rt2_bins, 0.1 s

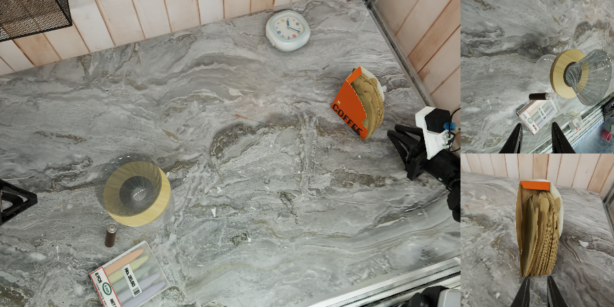R 340 -417 76, 90 27 -36, 29 -96 3, 18. L 370 266 217, 15 -51 -85, -24 -85 47, 31. Camera 150 2 756, 34 -11 -93, -30 -95 0

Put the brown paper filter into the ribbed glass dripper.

0 128 128 128 128 128 128 207 128 128 128 128 128 128 167
